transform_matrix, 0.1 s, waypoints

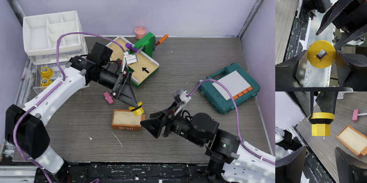R 145 -39 260, 56 81 -14, 65 -54 -53, 52. L 199 8 273, -32 -89 -32, -47 -14 87, 50. Camera -153 4 980, 49 -1 -87, -1 -100 0
right matrix: 0.509 0.653 0.562 0.145 -0.203 -0.543 0.815 -0.039 0.837 -0.528 -0.144 0.260; gripper: 0.052
left matrix: 0.825 -0.466 -0.319 0.199 -0.426 -0.143 -0.893 0.008 0.371 0.873 -0.317 0.273; gripper: 0.050

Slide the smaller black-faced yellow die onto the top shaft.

right matrix: 0.511 0.656 0.555 0.156 -0.209 -0.531 0.821 -0.027 0.834 -0.536 -0.134 0.264
left matrix: 0.825 -0.471 -0.313 0.200 -0.424 -0.150 -0.893 0.008 0.373 0.870 -0.323 0.272; gripper: 0.038
